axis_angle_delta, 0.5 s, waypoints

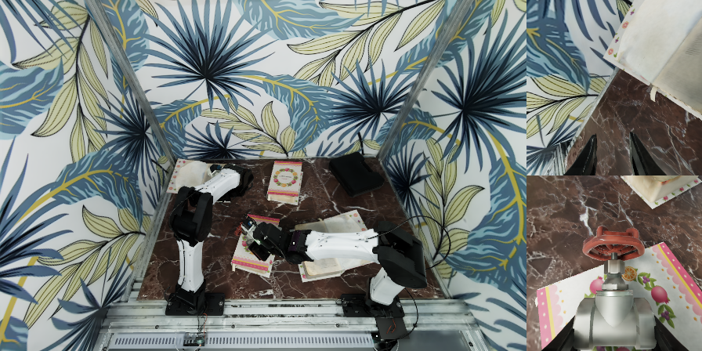R 193 97 107, 44 54 -72, 80 -59 6, 58. L 370 311 147, 20 85 -49, 52 -51 -68, 31. Camera -140 45 879, 64 3 -77, 1 -100 -3

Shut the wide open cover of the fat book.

right position: 0.2 -0.4 -2.1; rotation: -0.92 -0.38 -0.11 0.8; gripper: 1.7
left position: 0.0 0.0 -0.1; rotation: -0.92 -0.27 -0.28 0.3; gripper: 3.2
